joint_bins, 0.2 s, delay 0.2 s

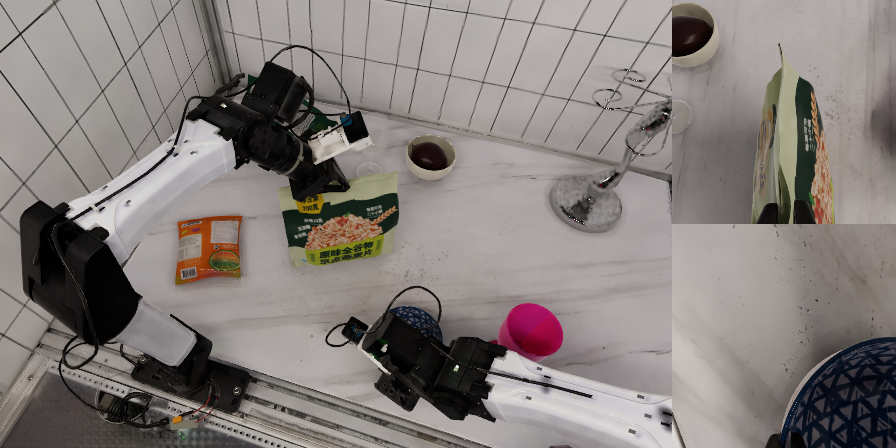R joints 75 80 44 -32 11 -2, 110 -25 67, 28 31 -91, 94 -29 19, 4. L joints -16 82 76 -50 29 36, 322 131 234, 34 -60 -72, -87 -50 1, 9. Camera -120 6 808, 53 16 -84, 30 -95 1

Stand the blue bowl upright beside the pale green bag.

128 129 128 127 128 127 0 128 128 128 128 128 128 0
